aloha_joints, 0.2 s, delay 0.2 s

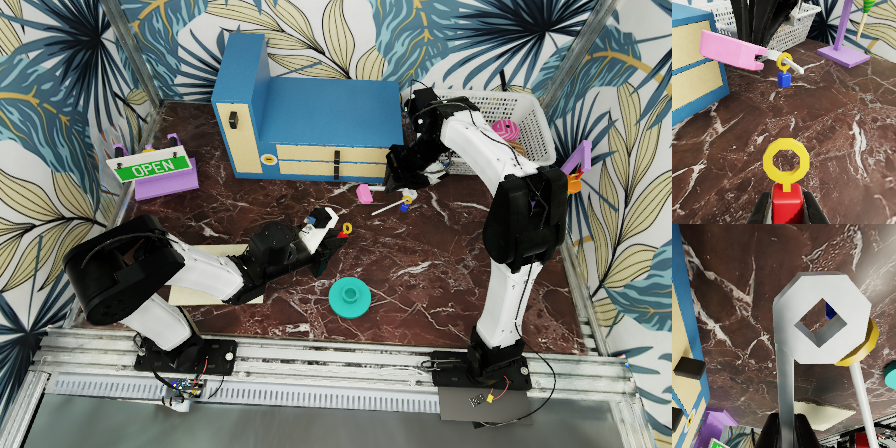R joints 19 112 100 -69 -23 92, 362 -106 137, -2 42 -91, -95 -30 -12, 7. L joints -51 86 19 52 3 -2, 240 0 110, 56 -78 -27, -80 -60 6, 15. Camera -173 6 848, 52 0 -86, 4 -100 2
[-0.882, 1.506, 0.331, 0.914, 0.057, -0.029, 0.17, 0.340, 1.959, 1.754, -1.211, -0.402, 1.600, 0.07]

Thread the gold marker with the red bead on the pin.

[-0.873, 1.646, 0.410, 1.131, 0.139, 0.056, 0.00, 0.340, 1.959, 1.754, -1.211, -0.402, 1.600, 0.00]
